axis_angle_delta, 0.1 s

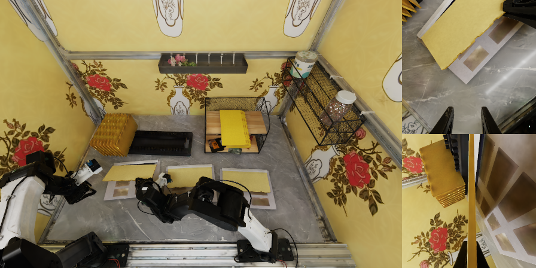R 264 199 80, 70 65 -30, -39 -1 -92, 4. L 204 352 147, 28 -23 -93, -69 -72 -4, 31. Camera -76 -70 799, 64 -1 -77, -3 -100 -1

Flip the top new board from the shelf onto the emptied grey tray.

right position: 0.6 -0.1 -1.6; rotation: -0.12 0.94 0.33 2.7; gripper: 0.0
left gripper: 3.2
